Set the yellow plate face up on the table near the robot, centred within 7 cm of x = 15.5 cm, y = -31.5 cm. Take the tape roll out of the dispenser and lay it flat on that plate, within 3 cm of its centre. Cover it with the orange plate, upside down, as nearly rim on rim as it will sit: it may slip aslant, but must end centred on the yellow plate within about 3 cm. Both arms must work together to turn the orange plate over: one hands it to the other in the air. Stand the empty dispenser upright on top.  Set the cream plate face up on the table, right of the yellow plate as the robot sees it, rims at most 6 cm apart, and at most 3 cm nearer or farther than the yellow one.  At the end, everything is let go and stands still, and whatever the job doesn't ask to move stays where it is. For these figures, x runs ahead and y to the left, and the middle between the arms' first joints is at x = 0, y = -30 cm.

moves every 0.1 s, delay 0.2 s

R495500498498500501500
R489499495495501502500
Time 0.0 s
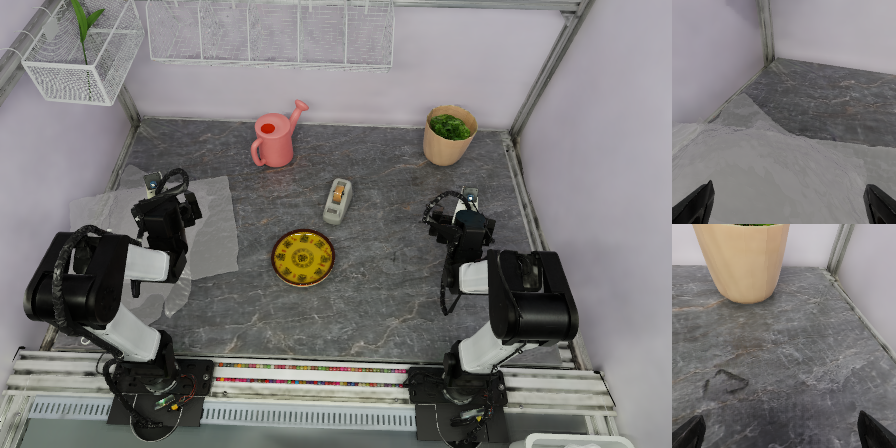C557 R580707392526538589596490476093 L400701398463530588593504537093

R473497488489502504491
R461491484485504506491
R450490477479507508485
R447497468471510508490
R447508459465512508486
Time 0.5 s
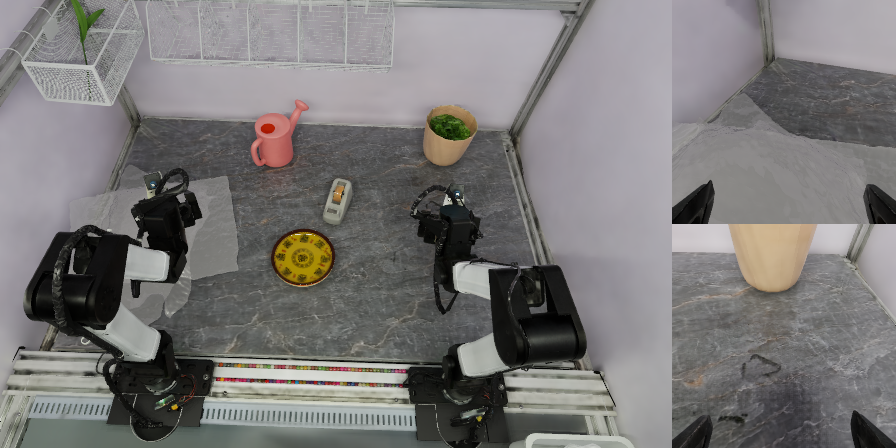C557 R565703390520548585598494481079 L400701398463530588593504537093

R451513452462513506490
R454519448460514505485
R454521446459514504490
R453521446460514504486
R450519447461513505490
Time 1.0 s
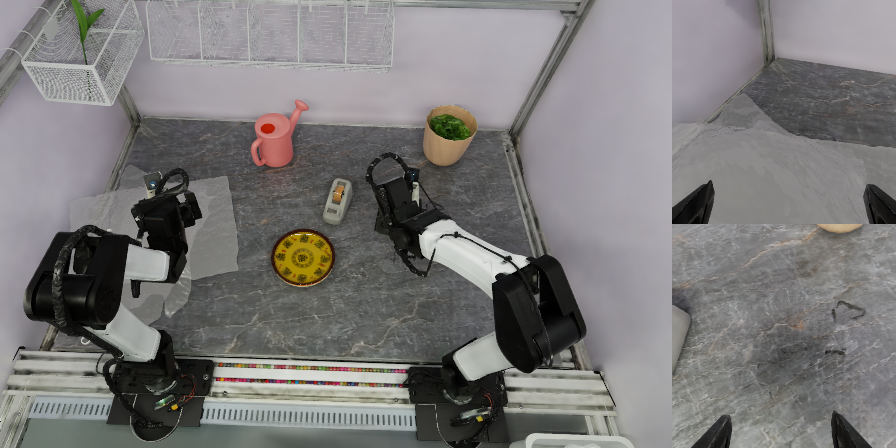C557 R535700382513579560597501477056 L400701398463530588593504537093

R449518447462512506485
R447517447462511506490
R451514450465509505488
R455512454468508505493
R471508462474507502494
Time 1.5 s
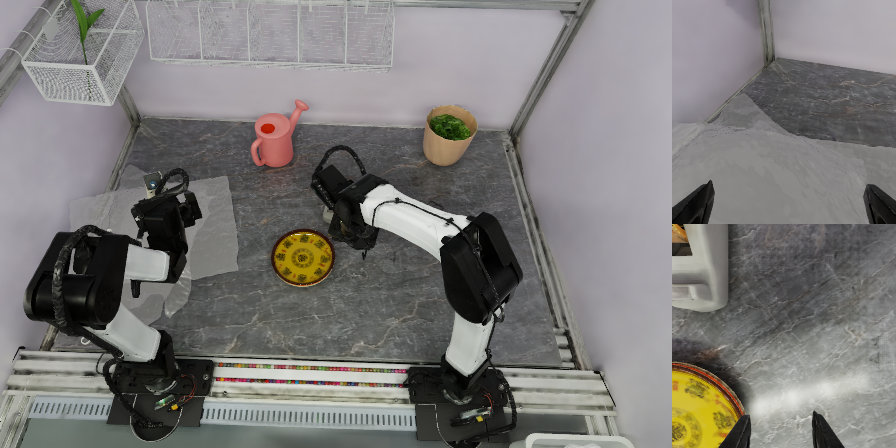C557 R508705370505597522595503469034 L400701398463530588593504537093

R483506468480506500500
R495503477486504498500
R501501483491503497500
R504500488494501497500
R505501490496501496500
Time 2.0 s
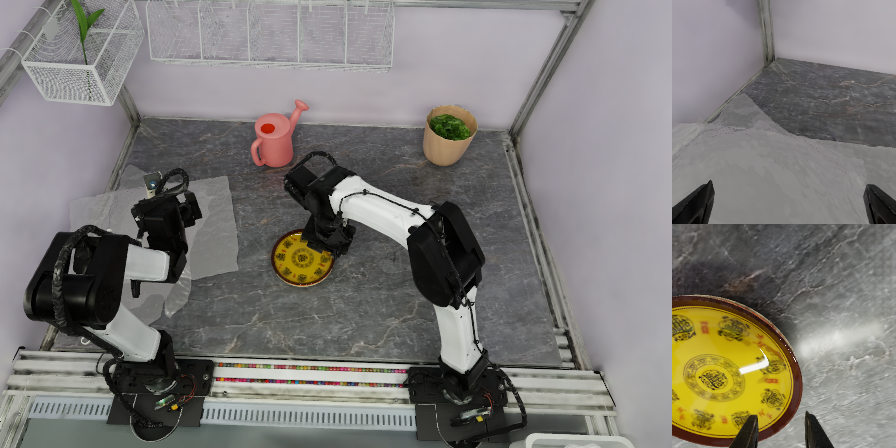C557 R498707363499600502593502463029 L400701398463530588593504537093

R505501491496500496500
R505501492497500496500
R504501493497500497500
R503501496
R502500498
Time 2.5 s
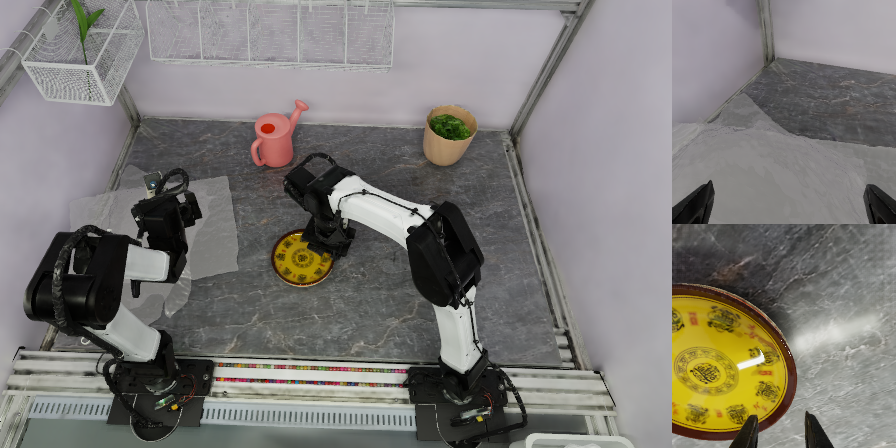C557 R499707361500600499593499462029 L400701398463530588593504537093

hold
hold
hold
hold
R501507501
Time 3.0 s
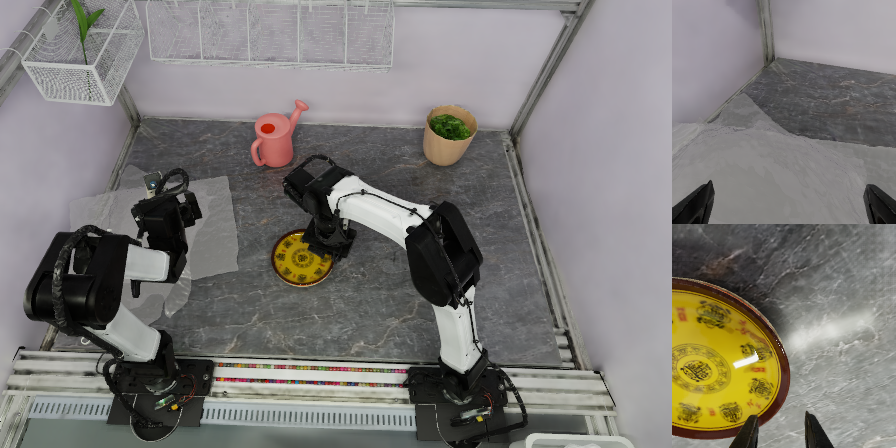C557 R499707360502600498593498462029 L400701398463530588593504537093

R502514501
R503524501
R504531501
R503529502
R501525504
R500515504
R500509504
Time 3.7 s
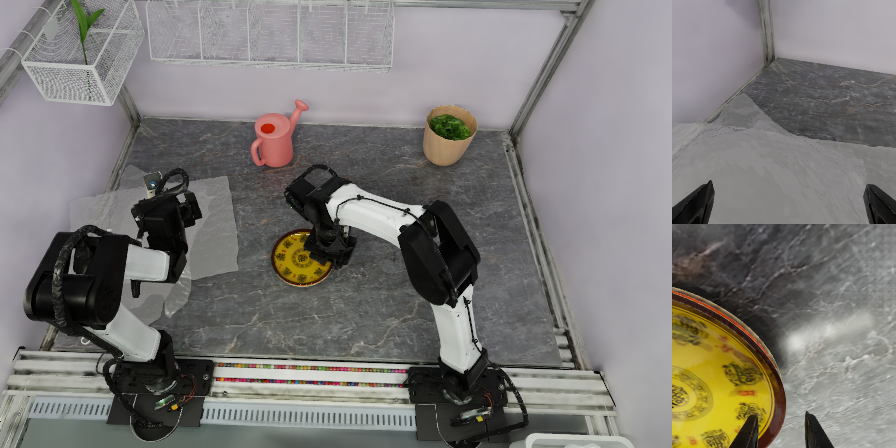C557 R500716359503600497593496462029 L400701398463530588593504537093

R501506503
R502505502
R503505501
R503505500
R503505500
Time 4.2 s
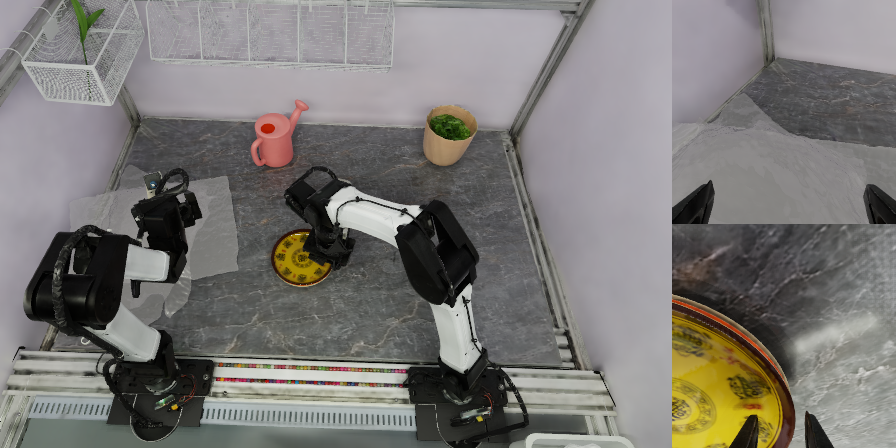C557 R499717360501600499593498462029 L400701398463530588593504537093

R502503500
R501502500
R501501501
hold
hold
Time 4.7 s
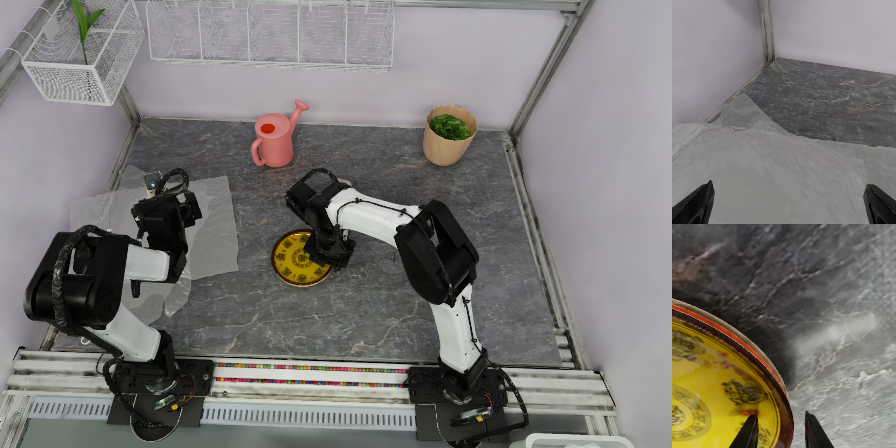C557 R500718360501600498593498463029 L400701398463530588593504537093

hold
hold
hold
R500500499500500500471
R500500500500500500471
R500500500500500500490
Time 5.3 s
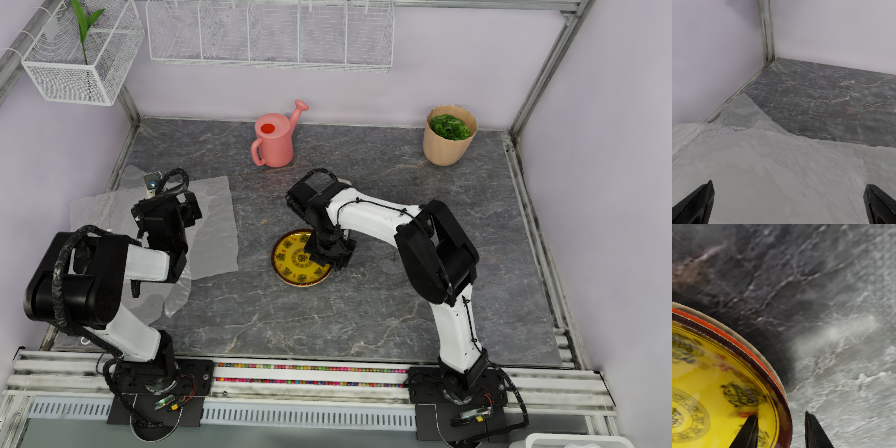C557 R500718360501600498593498463010 L400701398463530588593504537093

R501500500500500499491
R501500500500500499491
hold
R501492500501500501491
R500484500501500503491
R499468500506501515491
R498452500510501527491
R500442497513499535492
R495438498515498539494
R503456482512492531495
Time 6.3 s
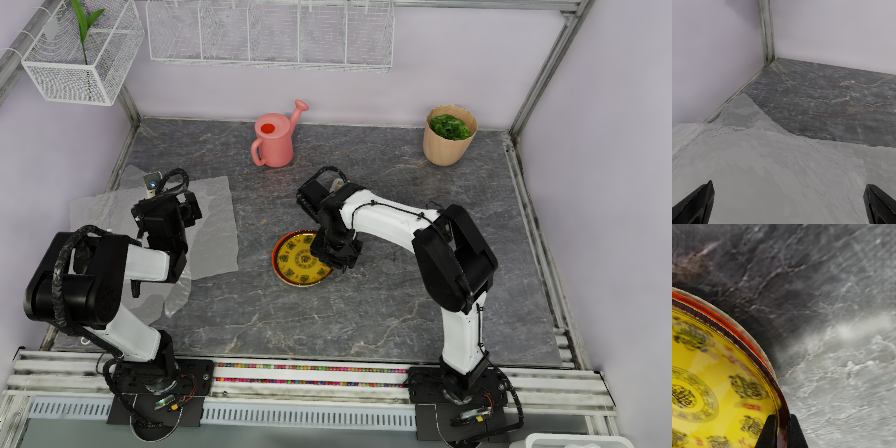C557 R503711358486599503591514461006 L400701398463530588593504537093

R512472465508487521500
R522489452505483513500
R526499448504482509496
R526508451505483508496
R524512455505484508496
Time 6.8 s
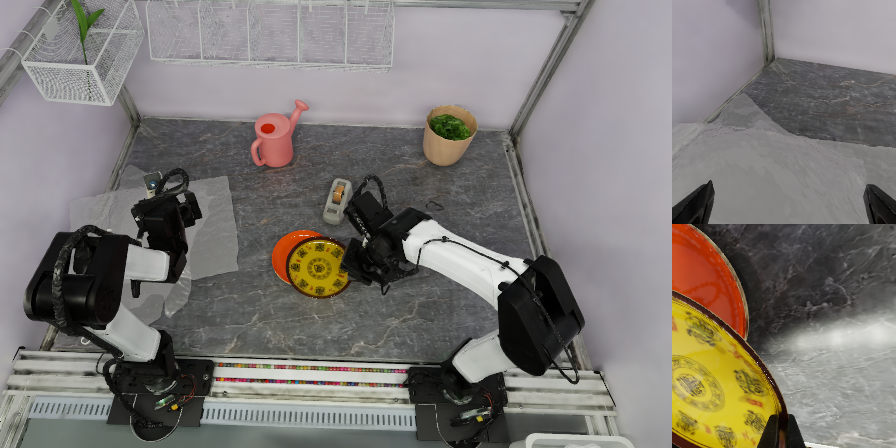C557 R514705342466594506590534472005 L400701398463530588593504537093

R514509469505487508496
R505503481505490508496
R495495494505493508496
R491492500505495507496
R489490503504496507496
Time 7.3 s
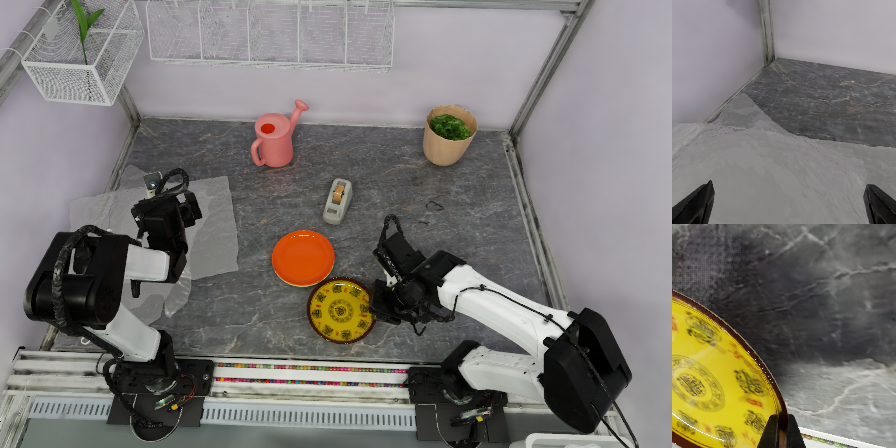C557 R524712327464593501592535483005 L400701398463530588593504537093

R489490503504497507496
R489490503504497507496
R490490504504498507496
R491491503504498506496
R493493502503499504496
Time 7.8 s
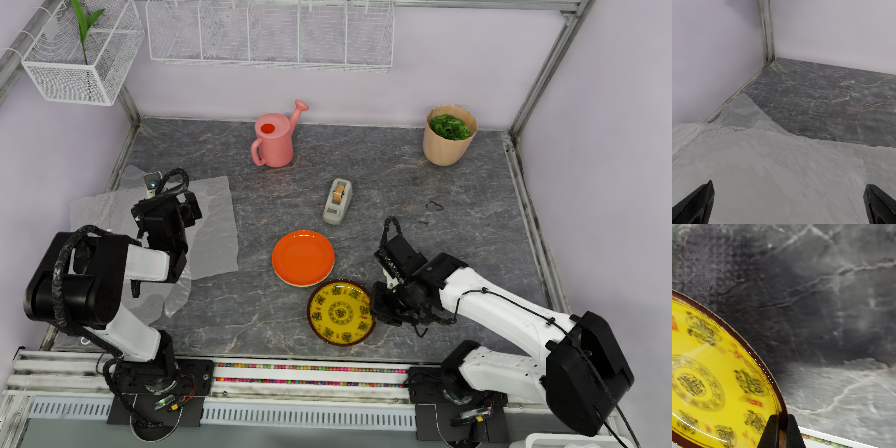C557 R523712327462593502591538486005 L400701398463530588593504537093

R496496501
R498498501
hold
hold
R500505500499500497496
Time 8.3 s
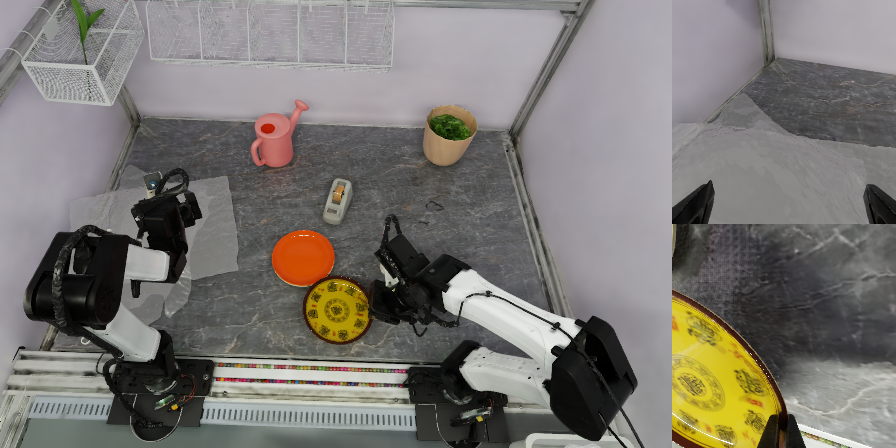C557 R522710328459591504590541488005 L400701398463530588593504537093

R500511500498500493496
R501519499497500489496
R502524501496501486496
R502521504499503489496
R502516506501503494496
R501508507503503497496
R503506505502503497496
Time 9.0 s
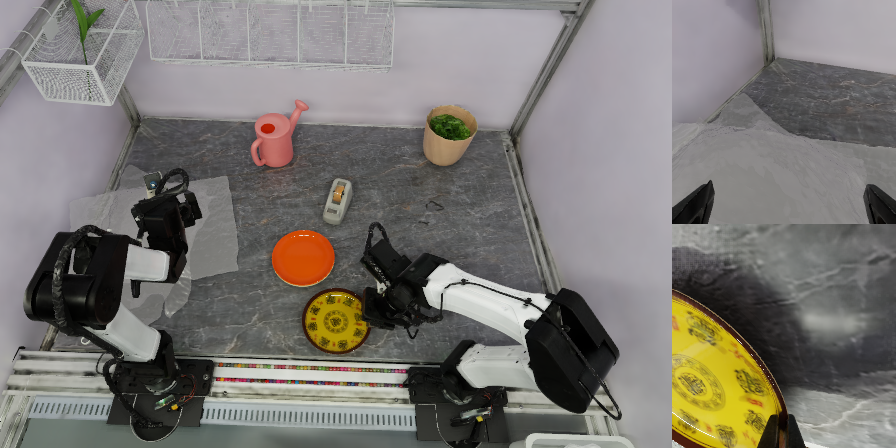C557 R521718326469595497595531489005 L400701398463530588593504537093

R506507502500503496496
R507507500499503496496
R507507499499502496496
R507507499499502496496
R507506499499502496496
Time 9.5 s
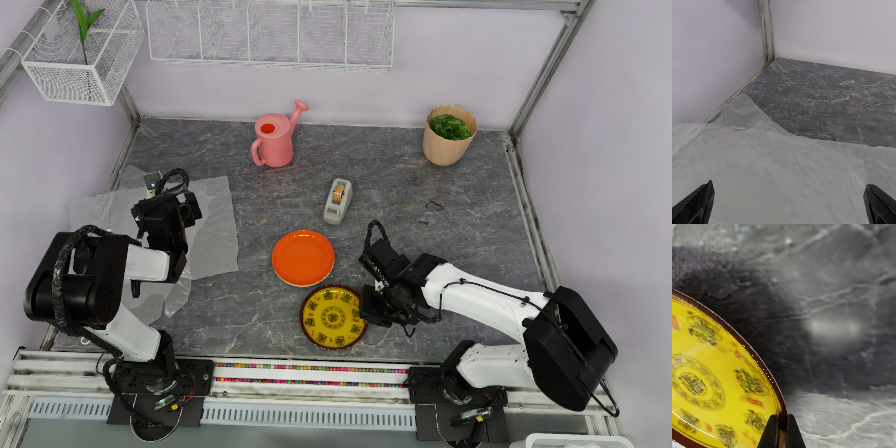C557 R520717327468595500594532489005 L400701398463530588593504537093

R505504499499502497496
R503502500
R502501499
R502501499
R502501499
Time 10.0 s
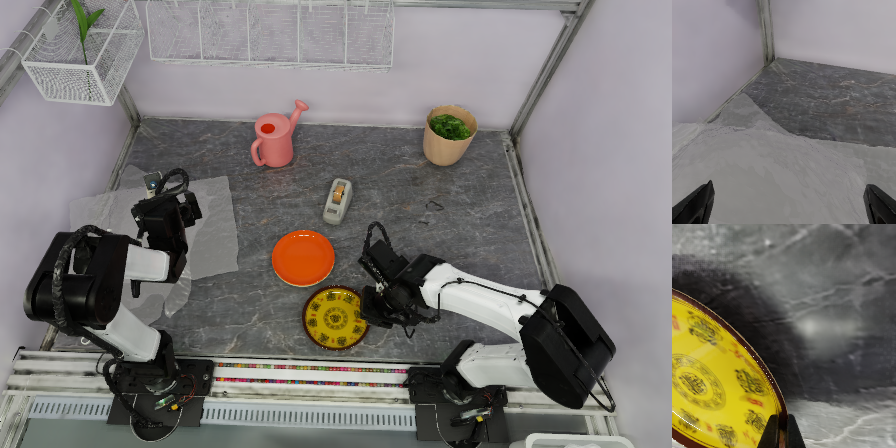C557 R521719327470596500595529487005 L400701398463530588593504537093

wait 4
R500500500500499500518
R500500500500499500518
R499500500500499500514
hold
hold
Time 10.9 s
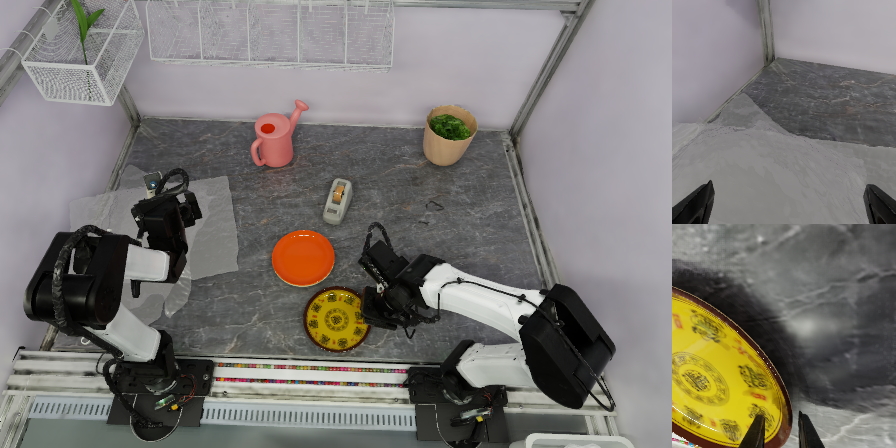C557 R522719327471596499595529486021 L400701398463530588593504537093

hold
R501490500
R502481500
R500467509503501499500
R498456519506502499500
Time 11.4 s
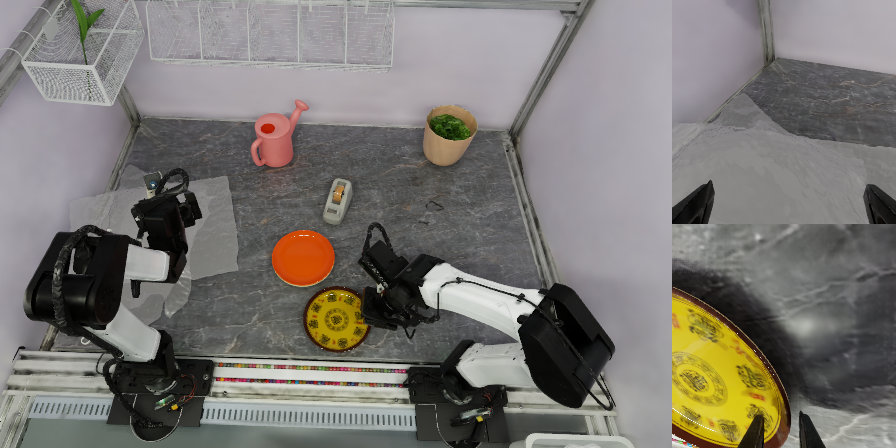C557 R523719326472596498595527487022 L400701398463530588593504537093

R491465541512504495505
R489479557516506490505
R486492568519508486506
R484495575522509486500
R481490581525509488505
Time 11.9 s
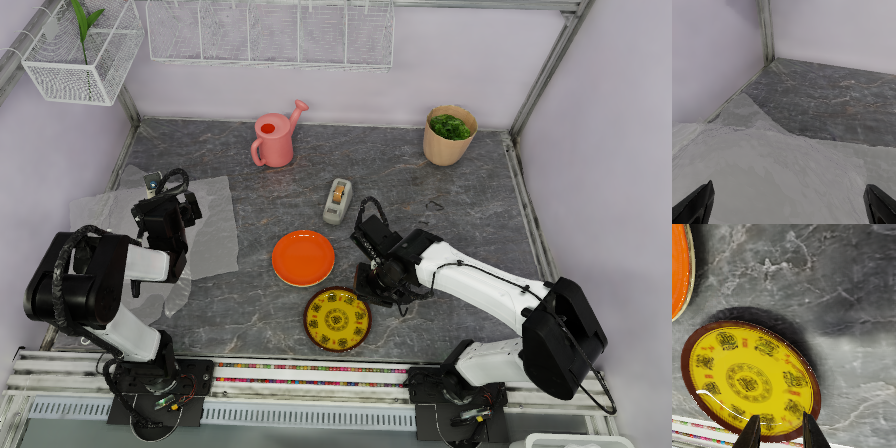C557 R518708340479597509597522486028 L400701398463530588593504537093

R479487584527510489500
R479486585527510489505
R481487585527511488500
R482486585527511488505
R483485584528511488500
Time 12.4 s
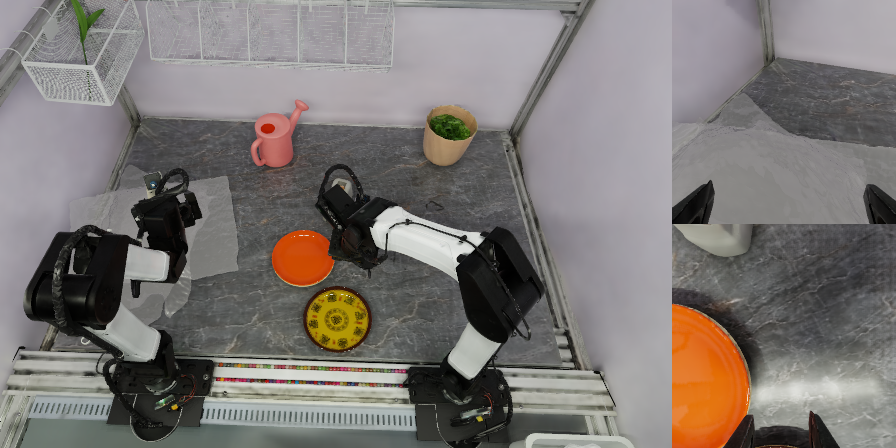C557 R509708369497594535598510483035 L400701398463530588593504537093

R486485576526511488505
R489485569524510489500
R494486552519508491500
R499487539515506493500
R503488524511505495500
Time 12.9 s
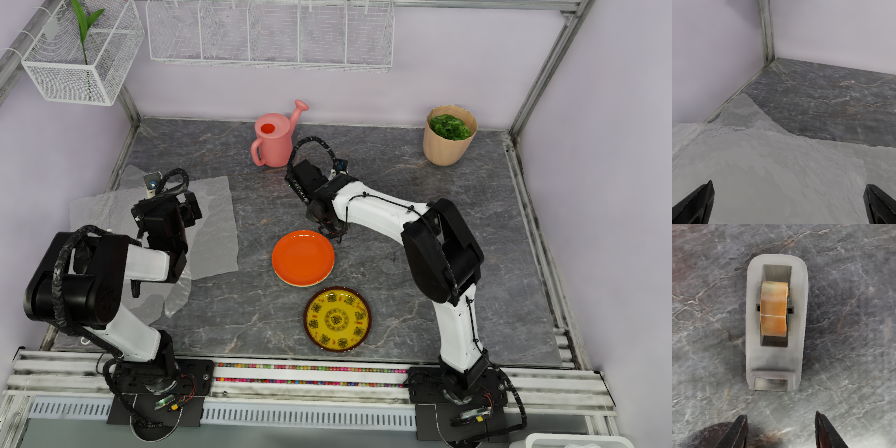C557 R501707396513582556597502475041 L400701398463530588593504537093

R503489516508504497500
R503491512506503498500
R502493510505503499500
R502494509505503499500
R502494509504502499500
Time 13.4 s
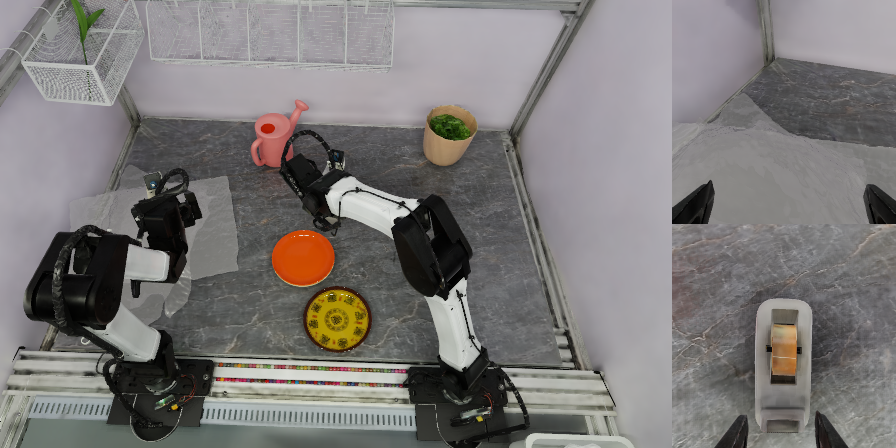C557 R501706399517578560596500474041 L400701398463530588593504537093

R502495508504502499500
R501496506503502500500
R501498503
hold
hold
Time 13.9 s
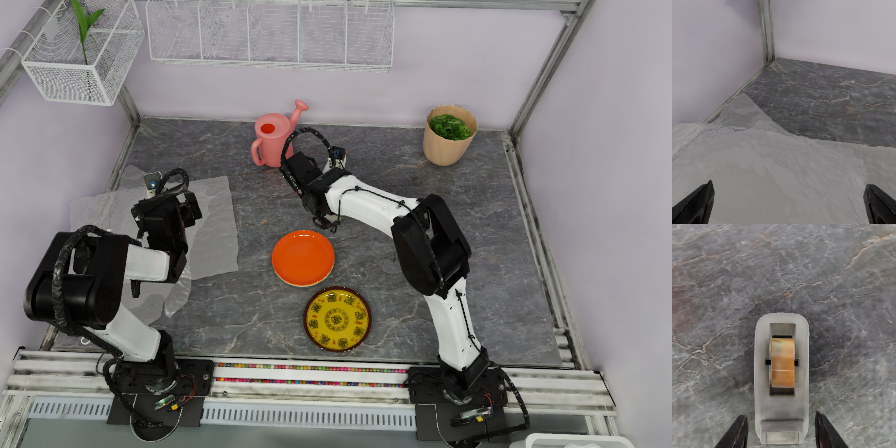C557 R502704402519575563596499472041 L400701398463530588593504537093

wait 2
R501505505499499500500
R503509511499497500500
R504514516499497500500
R504517518499496500500
R500518514499496501495
R497517510498496501495
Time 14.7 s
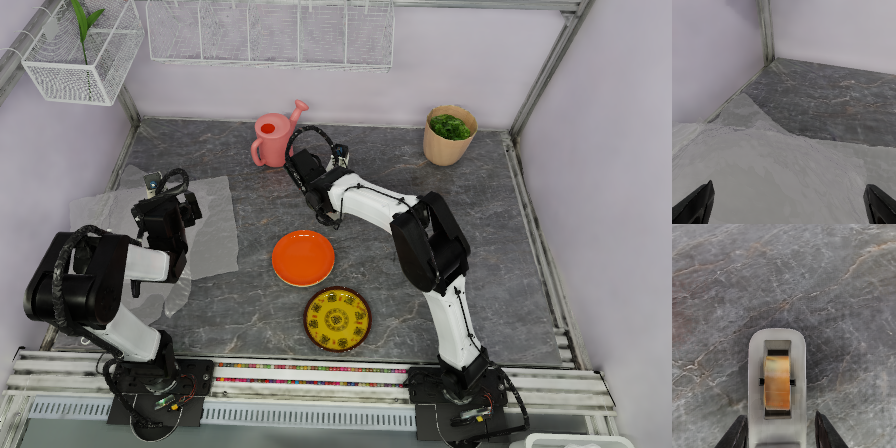C557 R505707407521574564596499471041 L400701398463530588593504537093

R495512504498496502500
R494509500498496502500
R494505498498496502500
R495505497497497501500
R496506496497497501494
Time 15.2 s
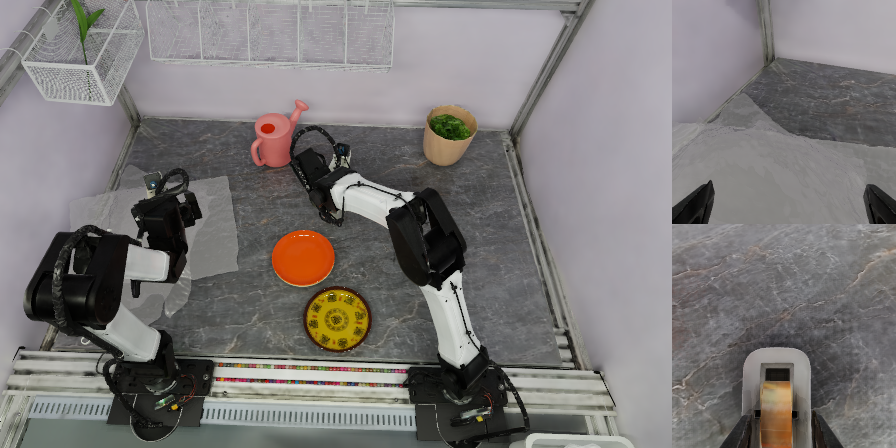C557 R505710410520574565596499472037 L400701398463530588593504537093

R497506496497497501494
R497505496497498501488
R499504496498498500488
R500504497498499500488
R501503497499500500488
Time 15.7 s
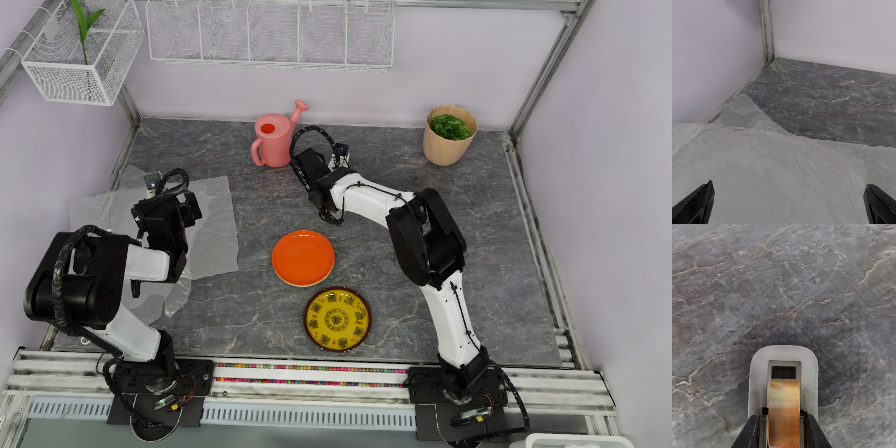C557 R504710410517575564596500474021 L400701398463530588593504537093

R500501498500500500490
R500501498500500500491
R500501499500500500494
R501501499500500500494
R501501499500500500504
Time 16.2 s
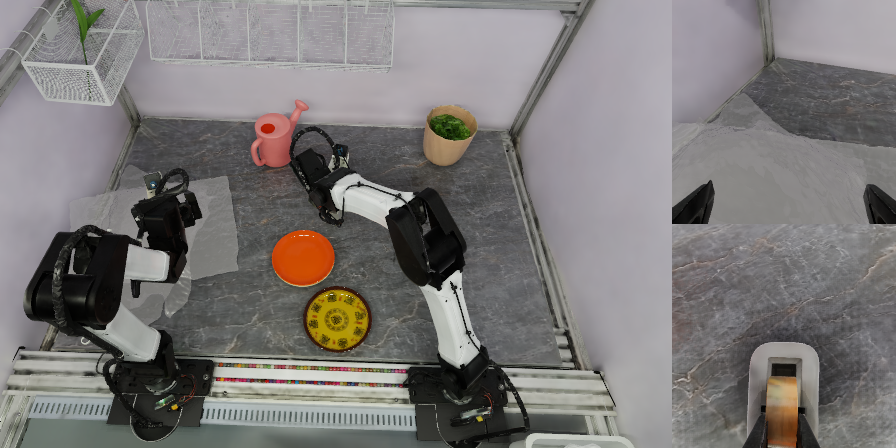C557 R504711409517575564597500474017 L400701398463530588593504537093

hold
hold
hold
R500497500
R500492501
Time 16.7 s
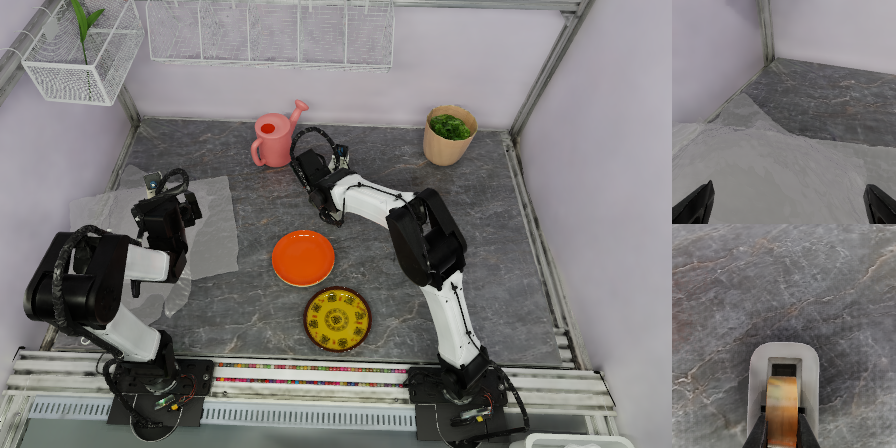C557 R504711409517575564597500474017 L400701398463530588593504537093

R500482501
R500471502
R500455502
R499441503
R499444489497494505500
R500452473492488510500
R500466451485479516500
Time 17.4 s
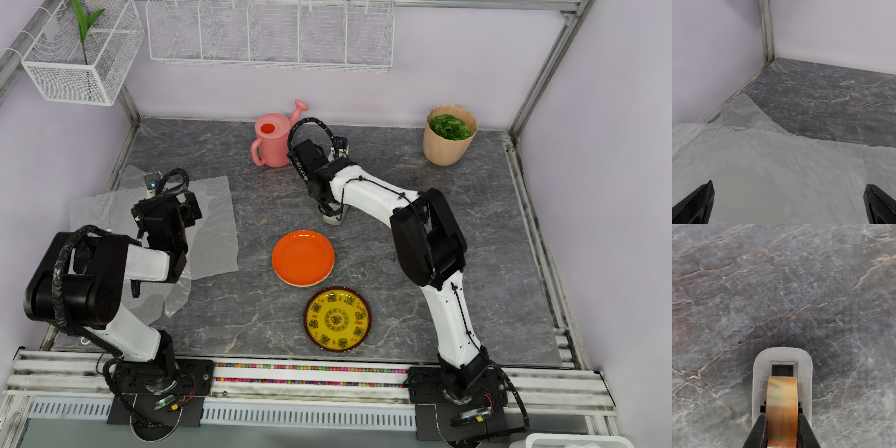C557 R503702409517577561597498475017 L400701398463530588593504537093

R499477439481474520500
R496488432478469523500
R490492431476467525500
R487495430476466526500
R485495428476465527500
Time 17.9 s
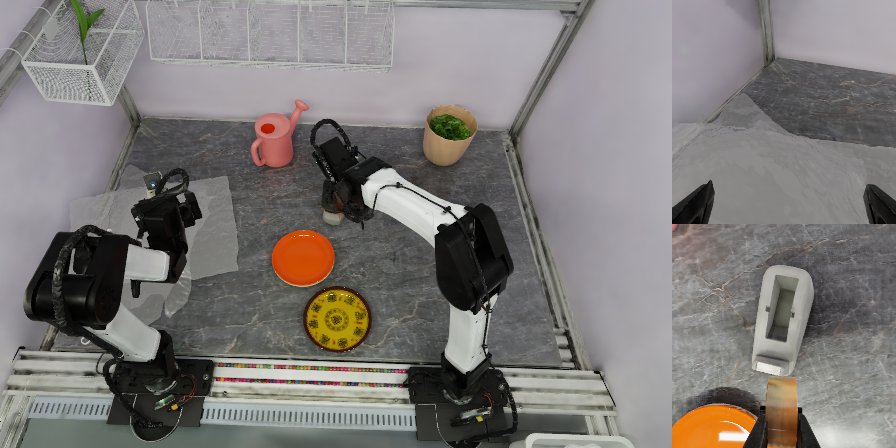C557 R506698386484591539599517501017 L400701398463530588593504537093

R486498425476464528500
R486498425476464529500
R486499425476464530500
R487499424477465531500
R488498429478467530500
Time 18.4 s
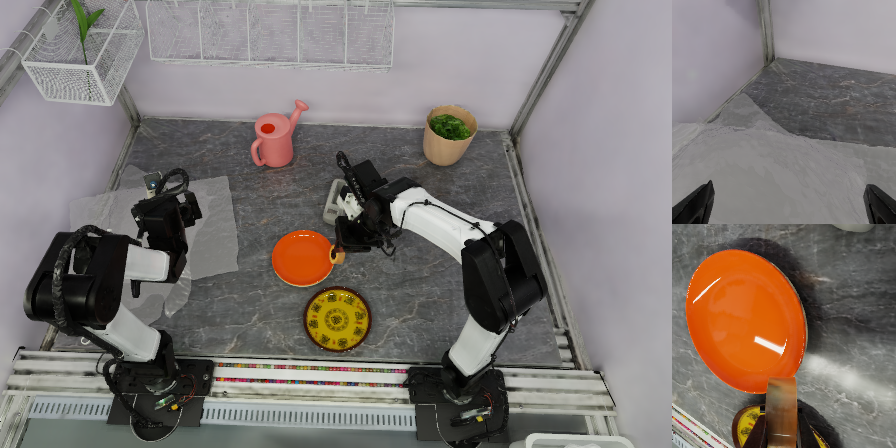C557 R505705358451587494584549525017 L400701398463530588593504537093

R489497434479470529500
R490494452484477524500
R492493464488483519500
R493489480493490514500
R493487489496494511500
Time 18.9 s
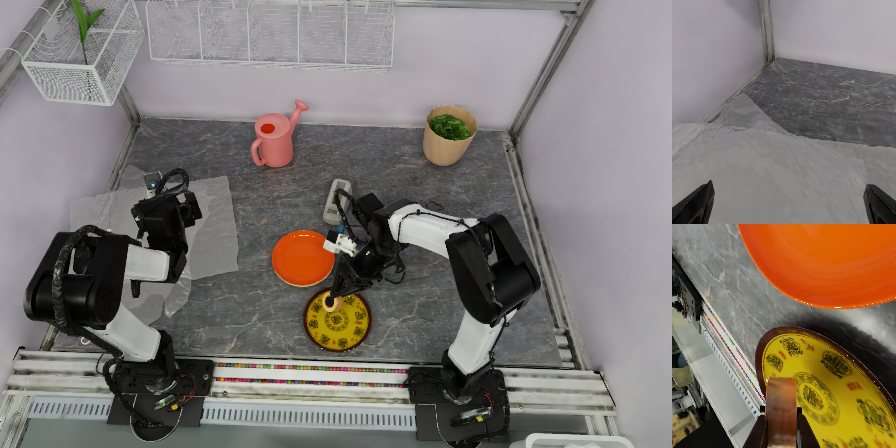C557 R503710337439566457558575533017 L400701398463530588593504537093

R494488493497496507500
R495490494497497505500
R496491495496498504500
R496491495496499504500
R496492497497499503500
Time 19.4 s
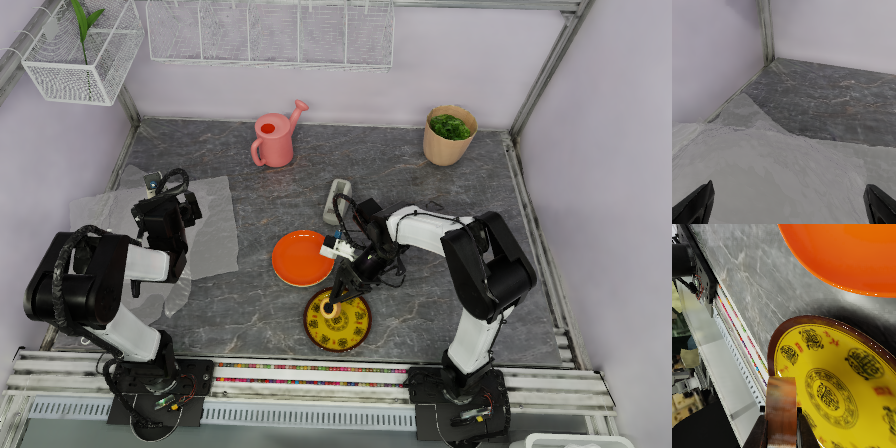C557 R503709335437562454551579535017 L400701398463530588593504537093

R496493499
R497495501
R498497502
hold
hold
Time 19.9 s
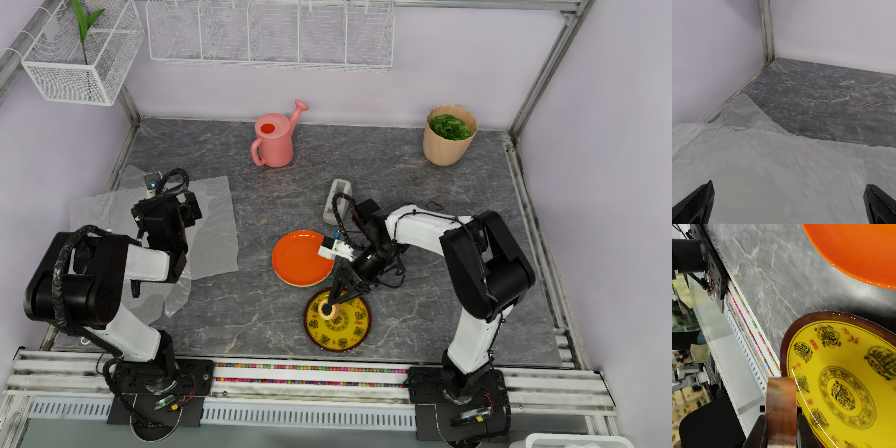C557 R502707334435558451548581533017 L400701398463530588593504537093

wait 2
R500505501
R500510500
R499517500
R499523499
R500524498
R501521498
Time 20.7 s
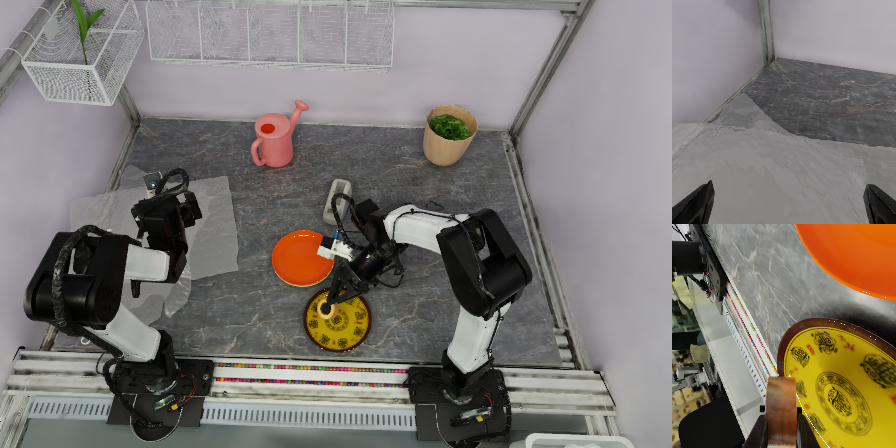C557 R501710335435558451548581533017 L400701398463530588593504537093

R500513499
R501508499
R501505498
R502505498
R502505497
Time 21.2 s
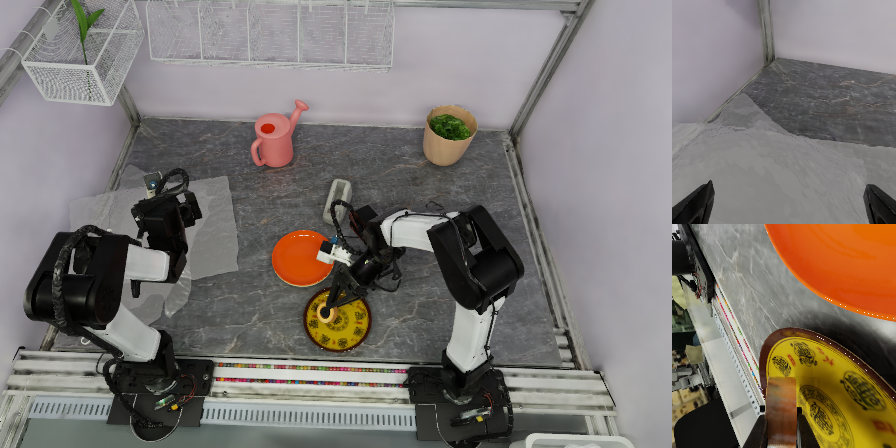C557 R501714335435559452548581534017 L400701398463530588593504537093

R502505497
R502504497
R501502498
hold
hold
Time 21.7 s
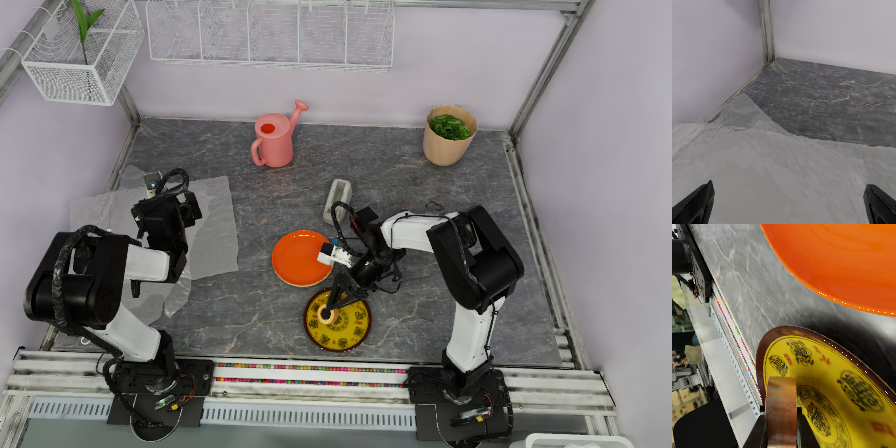C557 R501716334435559451548581533017 L400701398463530588593504537093

hold
R501500500500500500514
R501500500500500500512
R500500500500500500508
hold
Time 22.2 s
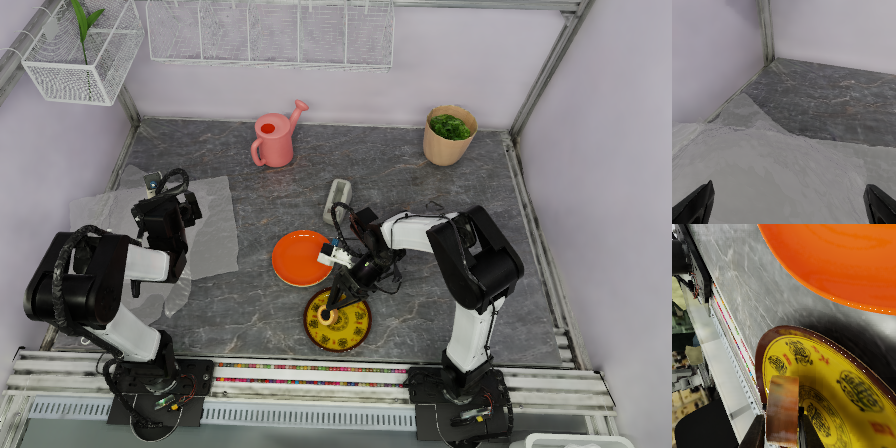C557 R501716334435559451548581533029 L400701398463530588593504537093

hold
hold
R505496504
R509492507
R514479512
R518466517
